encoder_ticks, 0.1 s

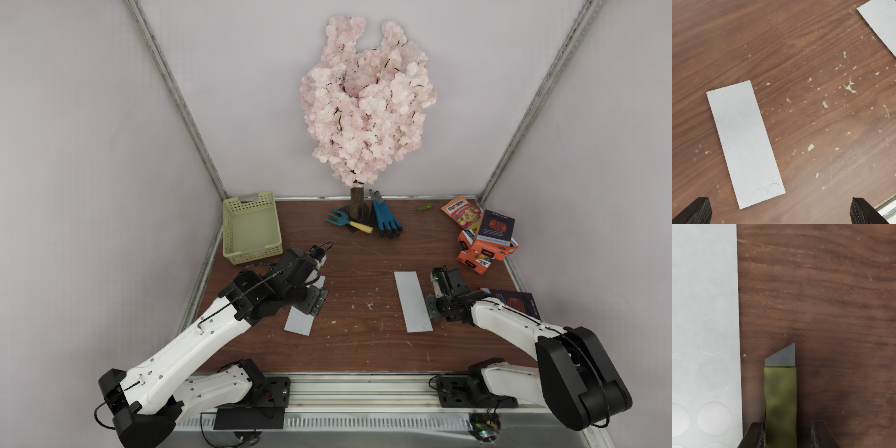R joints 16 72 27 -22 5 12, 244 -251 20, 39 1 -92, 5 -100 1, 29. L joints -45 60 65 -62 -8 -11, 201 139 232, 47 -28 -83, -53 -85 -1, 78. Camera -120 59 887, 64 2 -77, 0 -100 -2
2235,2870,2357,1796,2110,2185,29,1531,2730,2788,1345,1959,1928,78

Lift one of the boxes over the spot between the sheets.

2236,2868,2360,1790,2111,2186,30,1531,2730,2788,1345,1959,1928,78
